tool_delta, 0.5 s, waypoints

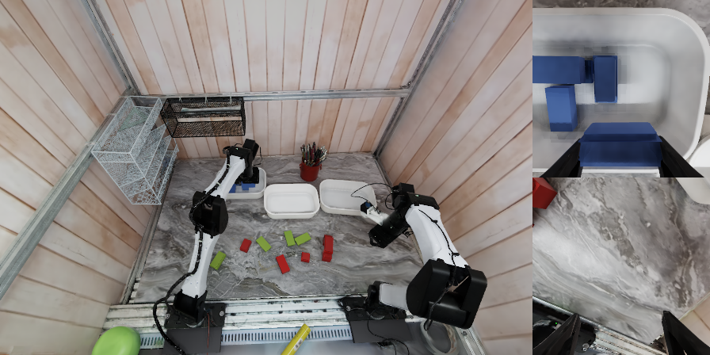R 394 769 340, -4 100 6, 82 0 57, 76. L -102 802 628, -1 97 26, 100 0 1, 63. Camera 897, -2 78 63, 100 2 0

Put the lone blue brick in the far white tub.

R500500500500500500499 L492500539500494501459
